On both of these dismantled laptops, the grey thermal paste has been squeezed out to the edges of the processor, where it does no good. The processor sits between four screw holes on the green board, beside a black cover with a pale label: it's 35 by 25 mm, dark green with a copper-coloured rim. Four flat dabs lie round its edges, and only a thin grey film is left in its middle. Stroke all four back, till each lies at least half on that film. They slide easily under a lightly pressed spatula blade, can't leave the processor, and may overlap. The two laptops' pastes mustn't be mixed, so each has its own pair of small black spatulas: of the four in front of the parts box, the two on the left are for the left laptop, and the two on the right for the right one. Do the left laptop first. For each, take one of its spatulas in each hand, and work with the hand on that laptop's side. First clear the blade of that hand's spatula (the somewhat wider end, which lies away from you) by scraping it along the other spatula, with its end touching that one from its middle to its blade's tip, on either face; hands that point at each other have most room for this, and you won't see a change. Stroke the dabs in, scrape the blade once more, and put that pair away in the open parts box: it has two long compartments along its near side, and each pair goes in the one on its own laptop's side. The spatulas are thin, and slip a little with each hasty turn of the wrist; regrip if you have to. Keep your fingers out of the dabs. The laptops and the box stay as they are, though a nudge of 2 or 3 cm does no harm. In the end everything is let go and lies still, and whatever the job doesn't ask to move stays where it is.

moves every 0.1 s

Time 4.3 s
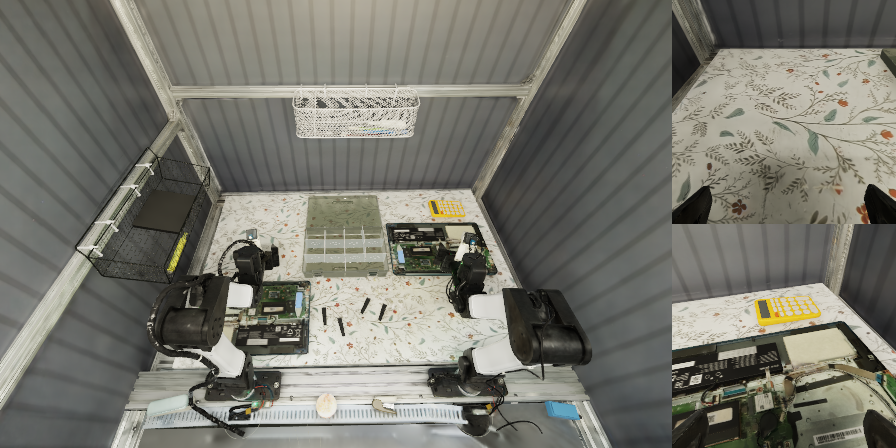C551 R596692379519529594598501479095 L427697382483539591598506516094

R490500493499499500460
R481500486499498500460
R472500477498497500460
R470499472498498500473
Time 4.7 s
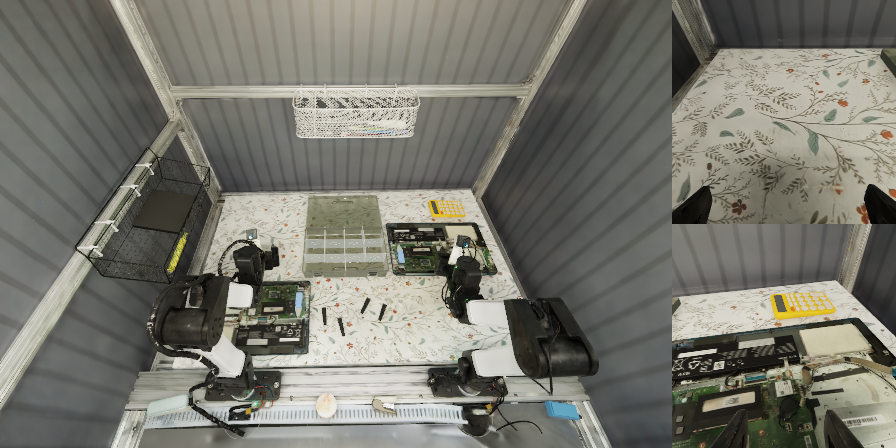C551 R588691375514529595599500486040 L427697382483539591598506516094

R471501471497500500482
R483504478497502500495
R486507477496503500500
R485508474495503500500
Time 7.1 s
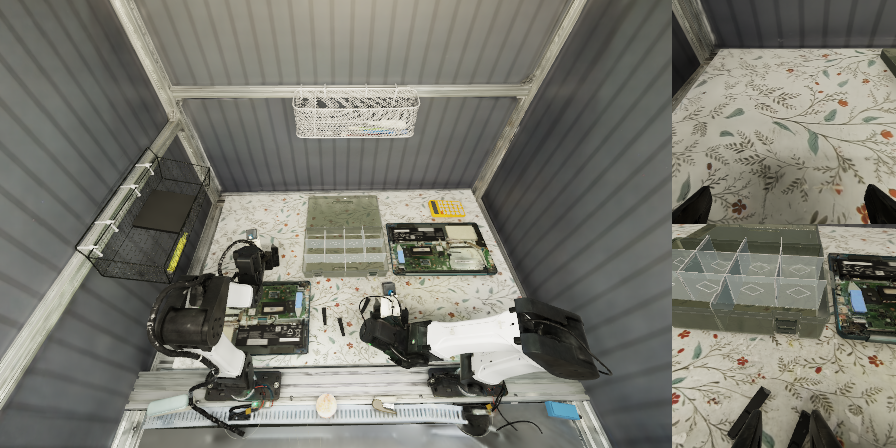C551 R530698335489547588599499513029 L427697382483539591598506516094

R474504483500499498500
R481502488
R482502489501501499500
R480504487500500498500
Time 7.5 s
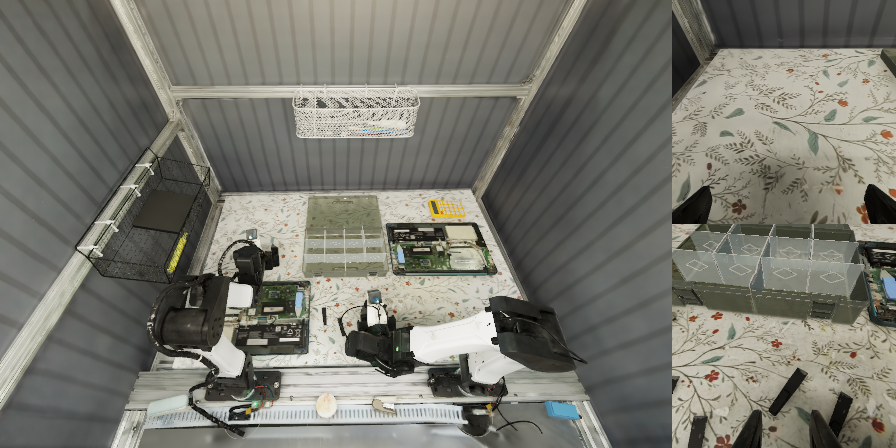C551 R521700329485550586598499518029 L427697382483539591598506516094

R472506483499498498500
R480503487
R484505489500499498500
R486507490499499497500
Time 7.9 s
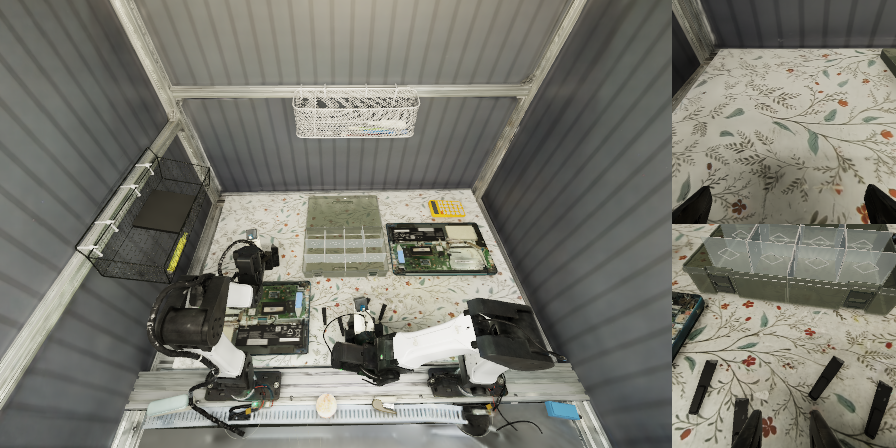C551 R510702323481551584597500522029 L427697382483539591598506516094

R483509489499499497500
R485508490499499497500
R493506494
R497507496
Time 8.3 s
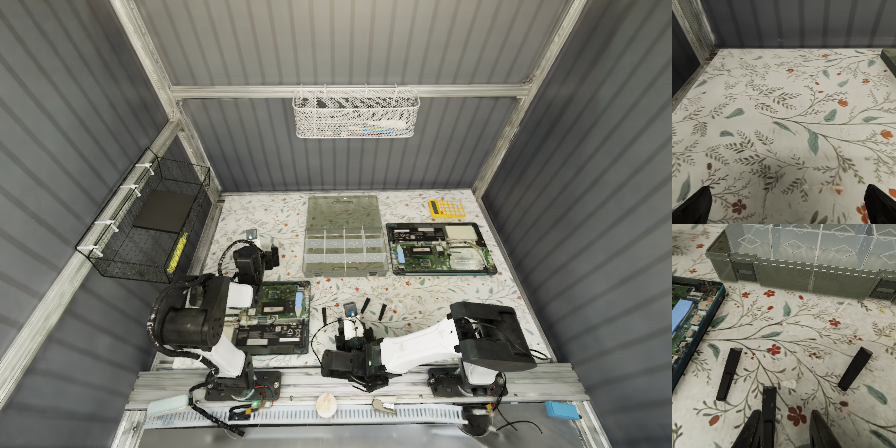C551 R504704320479553582597500525029 L427697382483539591598506516094

R499508497500500497500
R498509496500500497500
R498509497
R497507497
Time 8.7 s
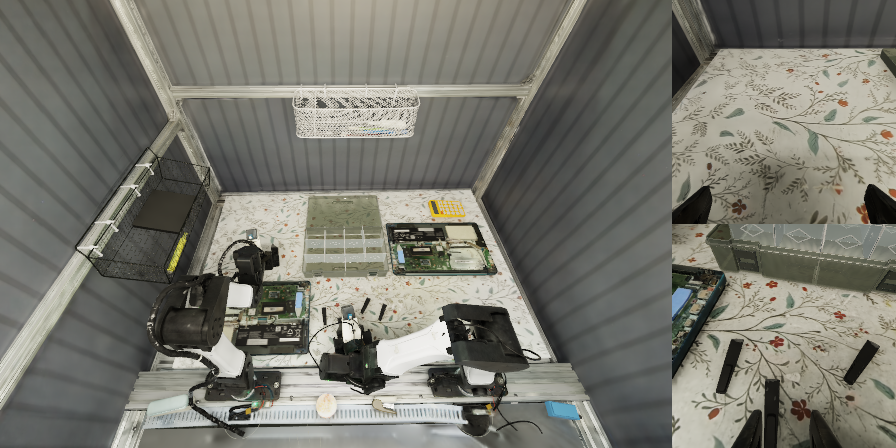C551 R504707319479554582597498525029 L427697382483539591598506516094

R498507498
R499507499
R499506500
R500504500
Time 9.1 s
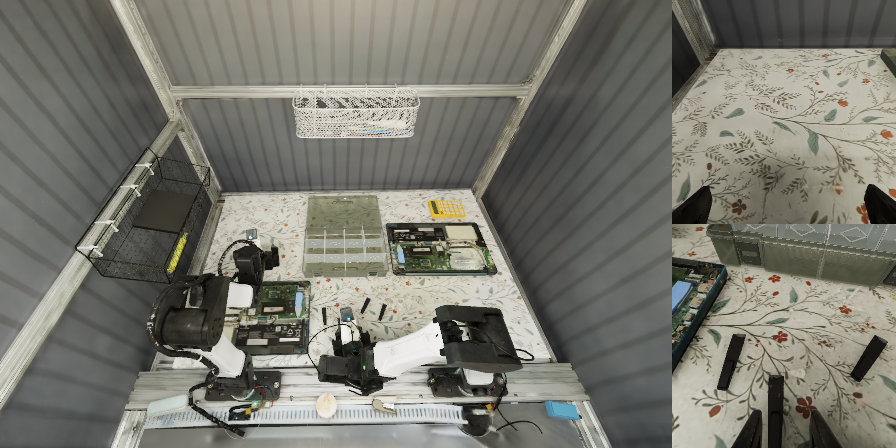C551 R503709319479554582597498526029 L427697382483539591598506516094

R501502500
R502501500
R502501500
R502501500
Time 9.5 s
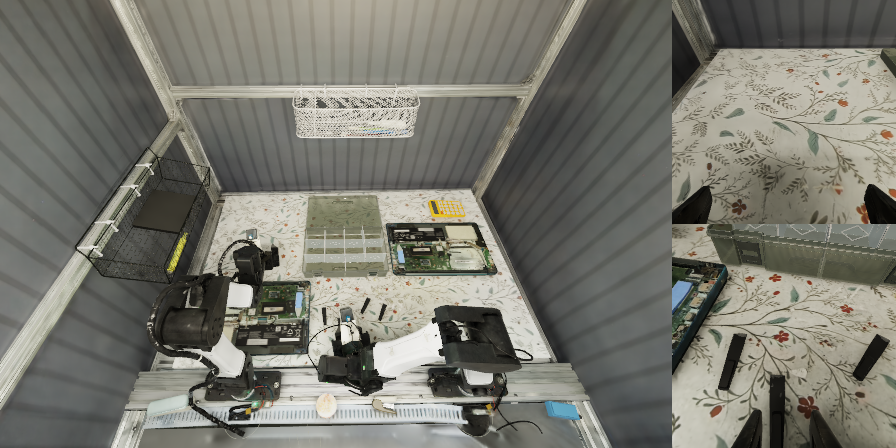C551 R503709319479554582597499525029 L427697382483539591598506516094

R502501501
R502500501
R502499501
R502498501
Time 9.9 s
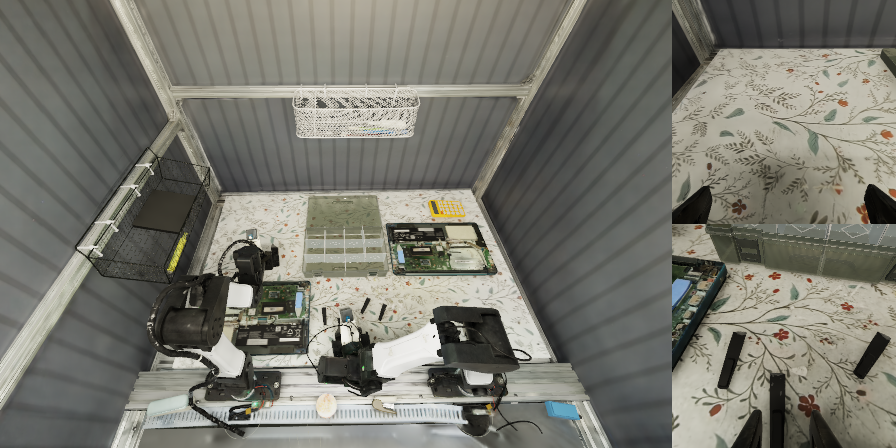C551 R503710319479554582597499525029 L427697382483539591598506516094

R502499501
R502499501
R502499501
R501498501
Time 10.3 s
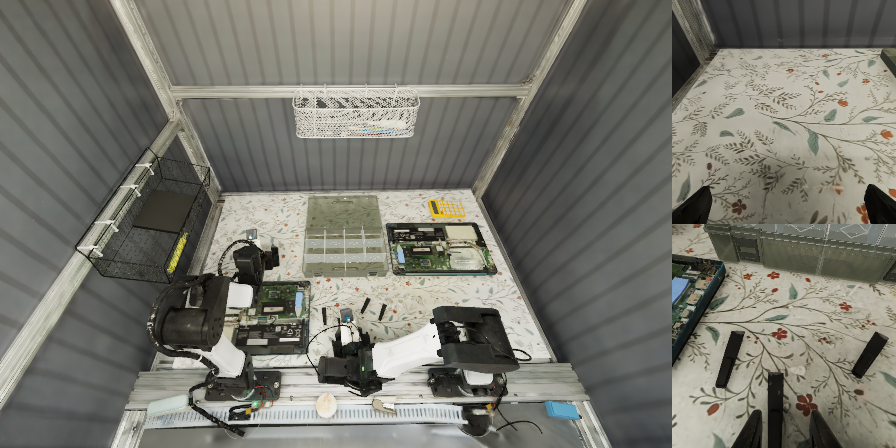C551 R503710319480554582597498525029 L427697382483539591598506516094

R501499501
hold
hold
hold
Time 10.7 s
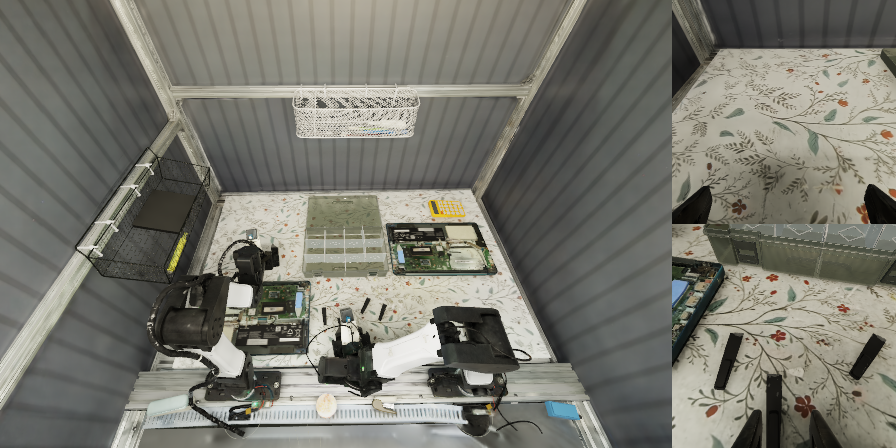C551 R503710319480553582597498525029 L427697382483539591598506516094

hold
R498504499500499500500
R497507497
R495509496
R495506497
R494504498500499502500
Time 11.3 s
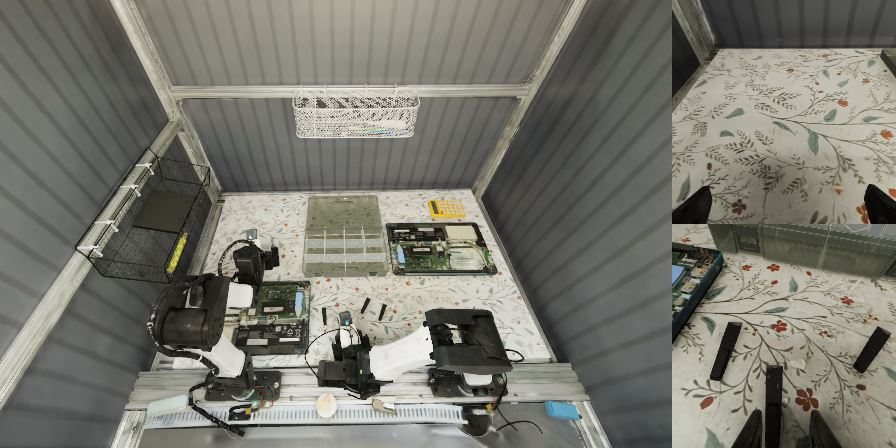C551 R503712318481554582597495526029 L427697382483539591598506516094

R493503498500499503500
R493505497500499503500
R493507496
R494504497
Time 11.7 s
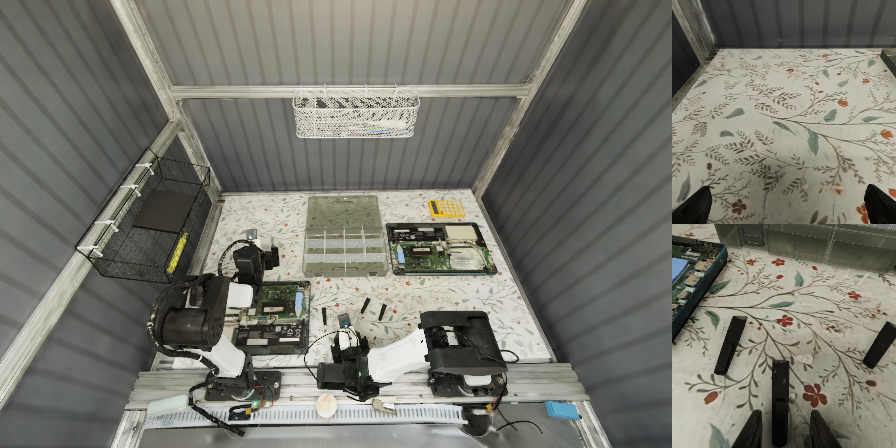C551 R502714317480553582596495527029 L427697382483539591598506516094

R495501499
R495498500500500503500
R496498500
R496498500
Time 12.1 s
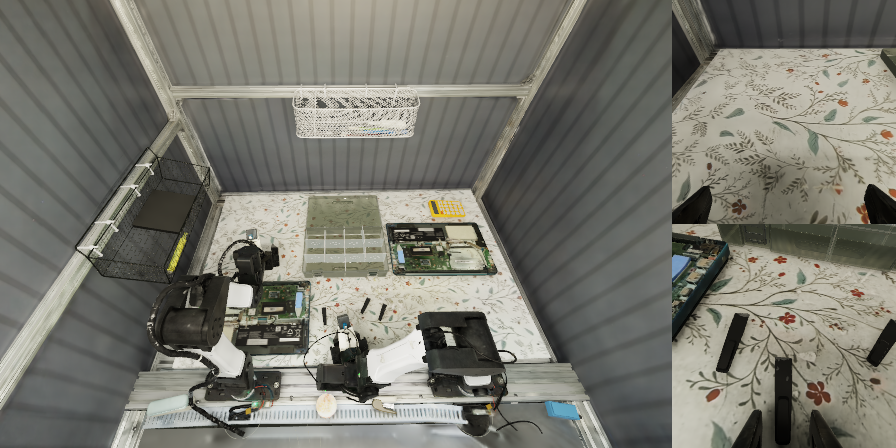C551 R502715317480553582596496527029 L427697382483539591598506516094

R497498500
R497499500
R498499500
hold
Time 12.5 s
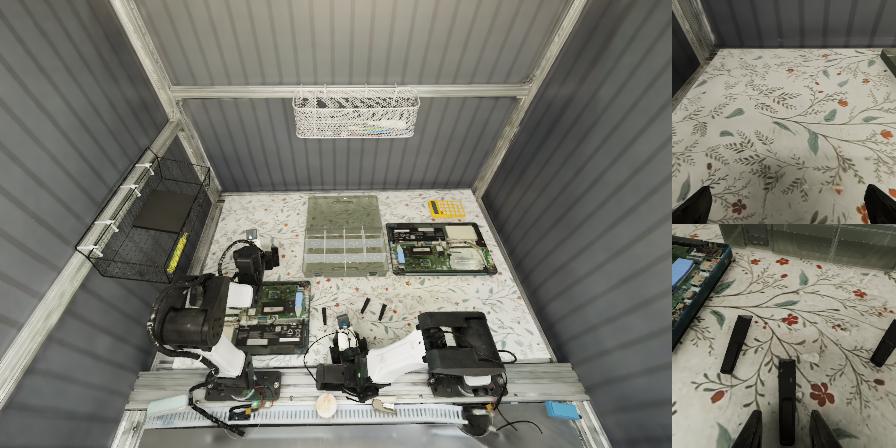C551 R501715317479553582596497527029 L427697382483539591598506516094

hold
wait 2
R500503500
R500506500
R500509500
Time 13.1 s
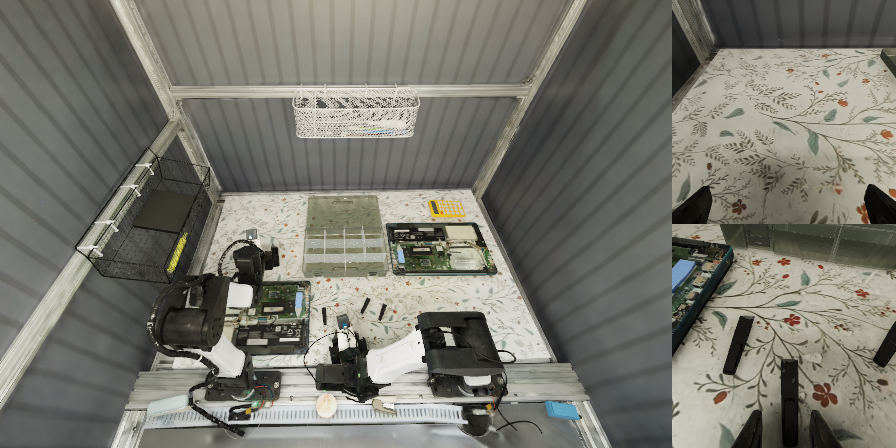C551 R500715317478553582596498527029 L427697382483539591598506516094

R501511500
R502511501
R502511501
R503509501
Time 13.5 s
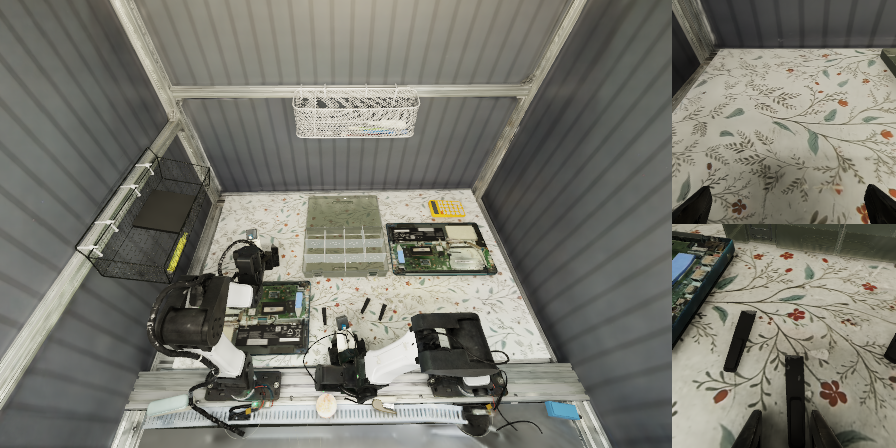C551 R500717317478553582596499527029 L427697382483539591598506516094

R505508501
R505506501
R506505501
R507505501
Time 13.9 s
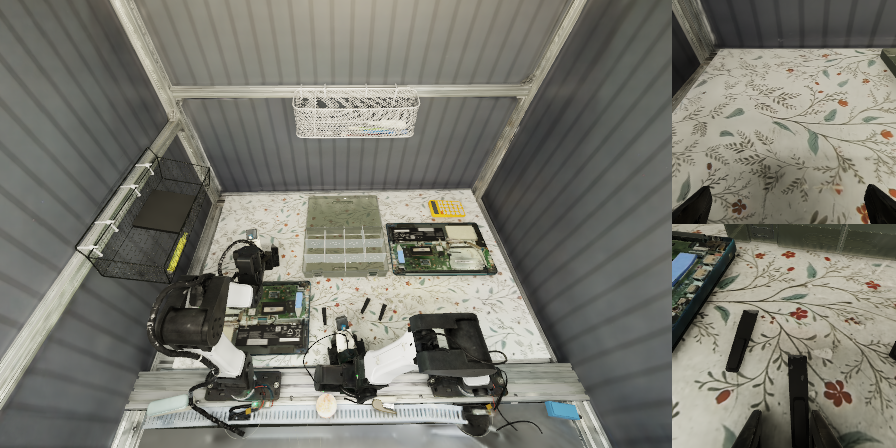C551 R499718317477552582596500527029 L427697382483539591598506516094

R507506501500499497500
R506505500500499497500
R505505500499499497500
R504505499498499497500
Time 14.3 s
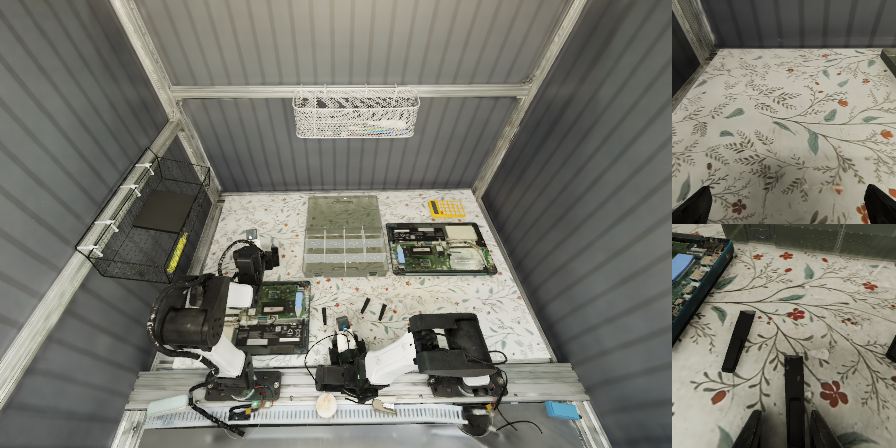C551 R500718317477552583596500527029 L427697382483539591598506516094

R504505499498499497500
R503505498498499497500
R503505498498499497500
R503504498498499497500
R503504498498499497500
R503504498498499497500
R503504498498499498500
R502504498
R502504498
R502504498
R502504498
R502504498
R502504499
R502503499
R502503499
R502503499
R502503499
R502503499
R501503499
R501503499
R501503499
R501503499
R501503499
R502503499500500498493
R502503500500500498493
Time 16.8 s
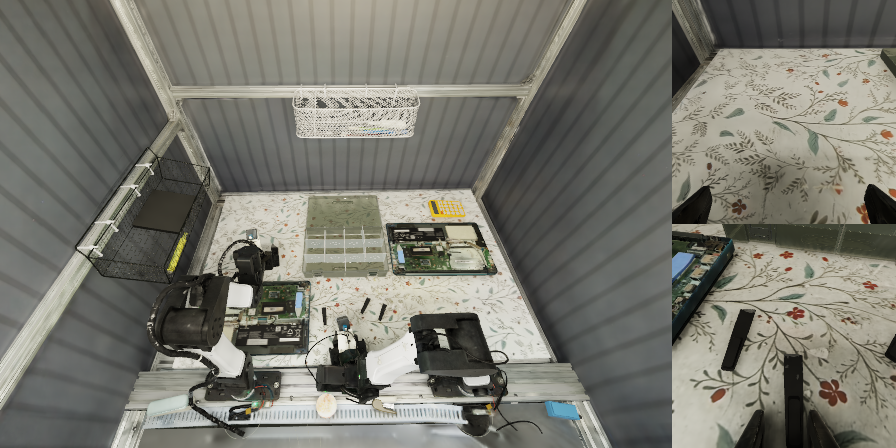C551 R500718317477552582596500527027 L427697382483539591598506516094

R502503500500500498486
R502503500500500498487
R502503500500500498489
R503503501500500498492
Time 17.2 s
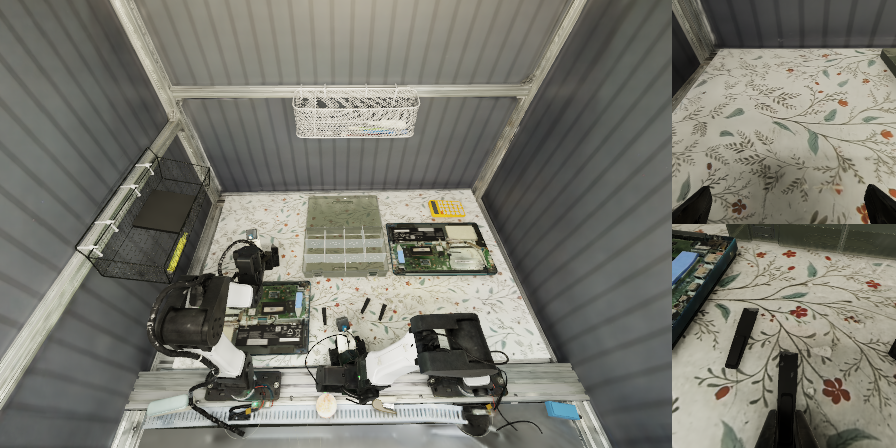C551 R499718316476552582596500528010 L427697382483539591598506516094

R503503501500501498493
R503503501500501498494
R503503501500501498495
R503503501
R503503501
R503503501
R503503501
R503503501
R503503501
R501496501500501501491 L507499491499500500460
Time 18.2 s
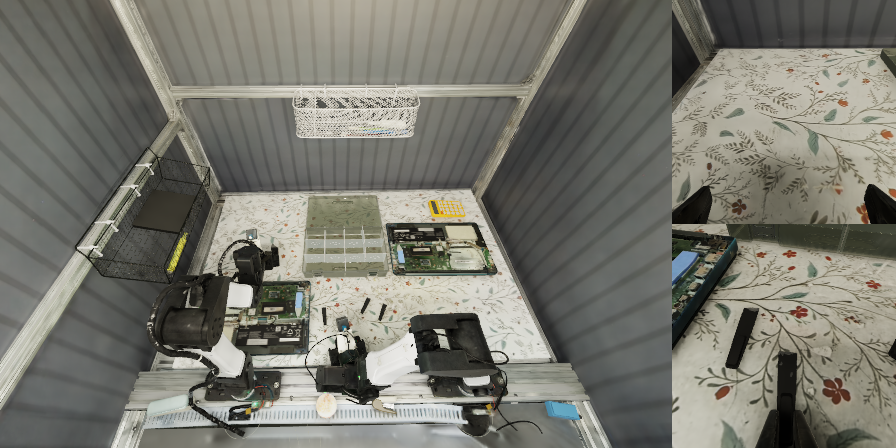C551 R499718316476552582596500528010 L427697382483539591598506516094

R499489501500501503491 L514498483499500499460
R497485501500501504491 L521497472498500499460
R495482501500501507491 L524493466499499499473
R491478502500501509491 L523493464498498499483
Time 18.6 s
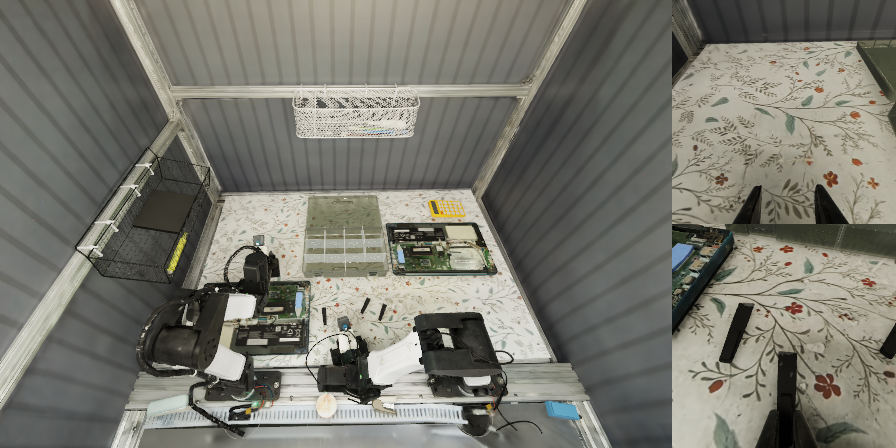C551 R501717315477555580596498529010 L436696374487540591599505512031

R490479503501502510491 L512497474498496499500
R493477505502501510491 L509501473497495499500
R497475508502501510491 L512503469496495499500
R500473510502500510491 L518503462495496499500
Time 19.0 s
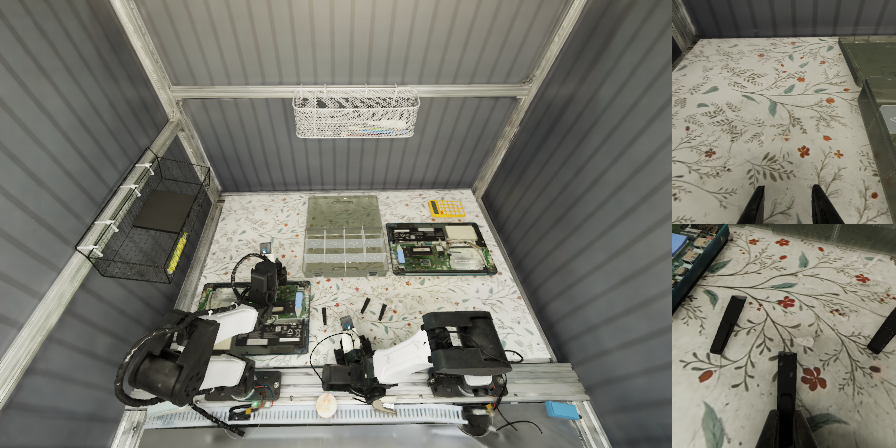C551 R504717315477557579595497531010 L442695367488541590599504511029

R494473511503501511491 L510500472496496500500
R499469514504500511491 L507504472495494500500
R505464517503499512491 L509508468494494501500
R514459520503497511491 L517507461494495501500
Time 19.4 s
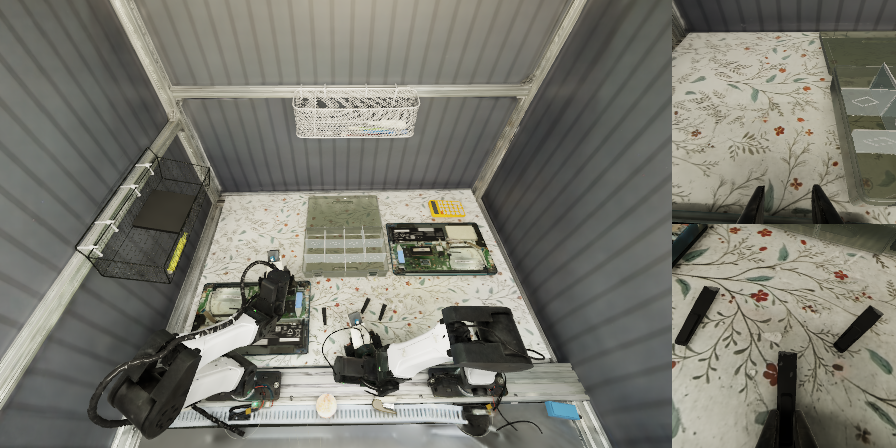C551 R511717316477562575594493535010 L451693359491543590600502509029

R501460517504499513491 L506506471496494501500
R497457517505498514491 L503508472496492502500
R499458519505497513491 L505509471495492502500
R511456523505497512491 L516507466496495502500
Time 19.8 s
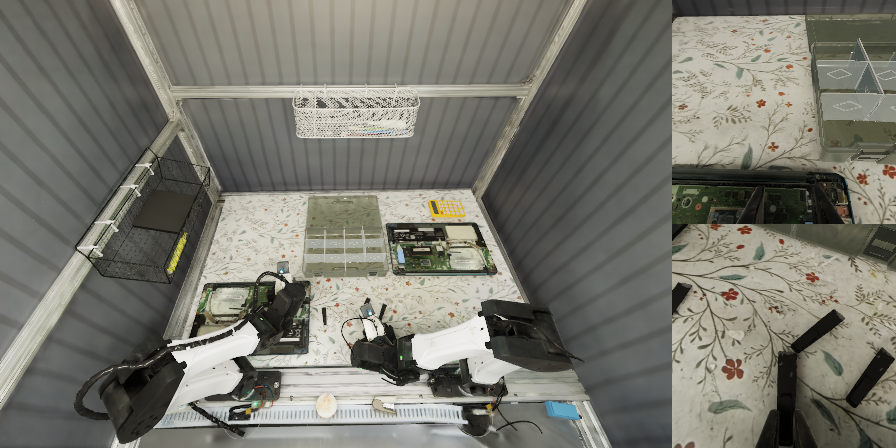C551 R521712319473566570591494541010 L460695348494547588600502506029

R512452524506497512491 L518503469497494501500
R512452523506496511491 L518501472499492500500
R514455523506495509491 L518504473499491501500
R514458523506495507491 L517507473499491501500
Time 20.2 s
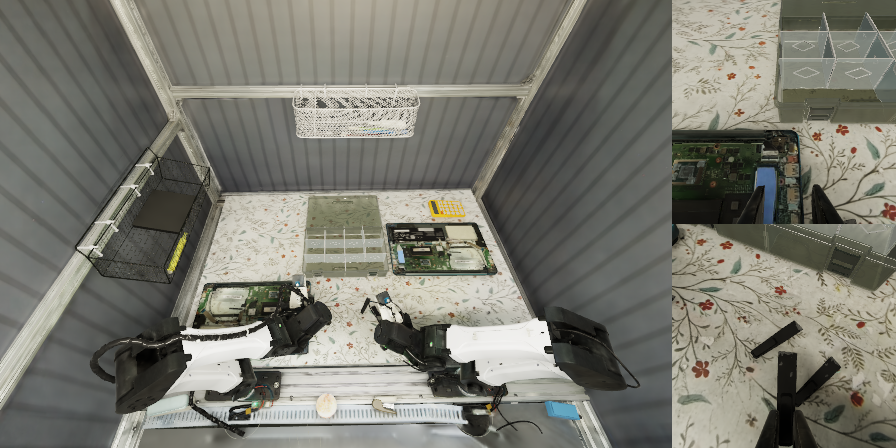C551 R531705324468568566589497546010 L472698338496551586600500504029

R513461521506495506491 L516507475500491501500
R512462520506496506491 L516506477500491501500
R504466517507497506491 L505502485502492502500
R501468517508498507491 L503501487502493502500
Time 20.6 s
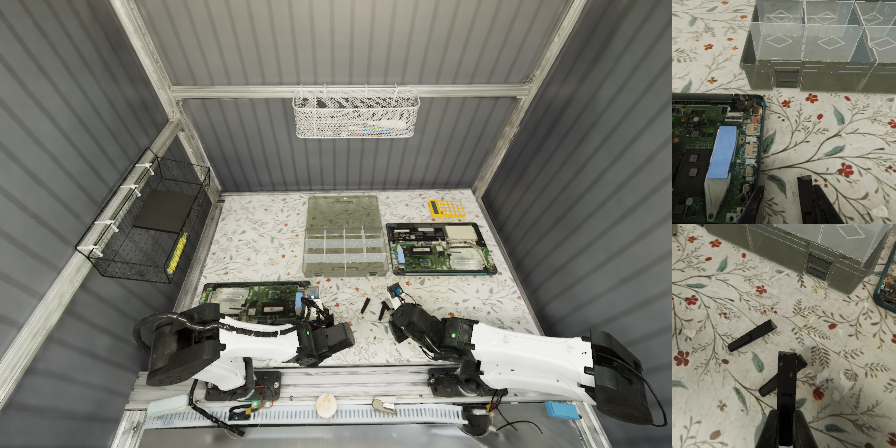C551 R538702326465571561586497552010 L481702331495555584600498507029

R498469517508499507491 L502501488503494503500
R499466520509501509491 L506502488503495504500
R497464520510502510491 L505502490503496504500
R493464519511503510491 L497498495503496504500
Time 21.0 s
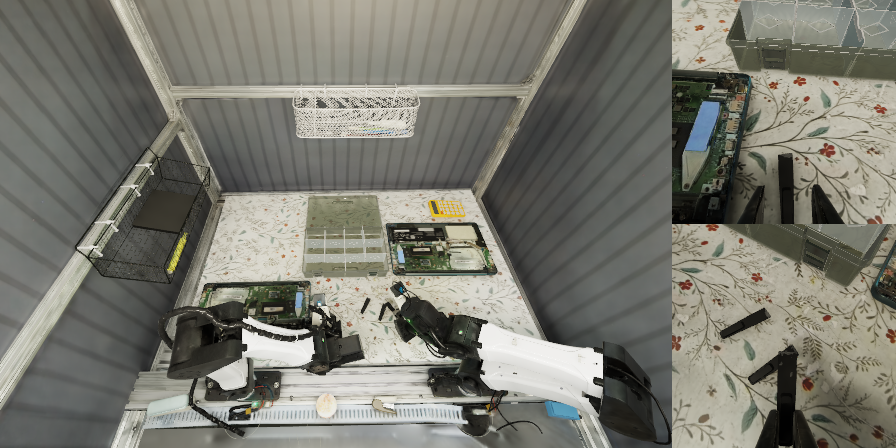C551 R541702325465574557583497555010 L486704326495556583599496509029

R491464520512503510491 L494499498504497505500
R491464521512504510491 L494500499504498506500
R492462523513505511491 L496502498504499507500
R491460524513505512491 L497501499504499506500
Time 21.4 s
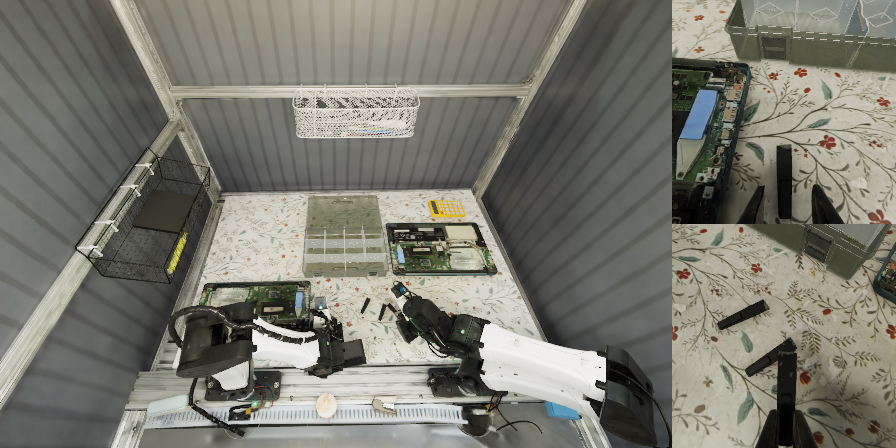C551 R542703325465576555582497557010 L487707325494557582599496511029

R491460524514505512491 L497498499504499505500
R491460524514505512491 L496499501504499505500
R491459524514505512491 L495500502504499505500
R491460524513506512491 L494500502504499505500
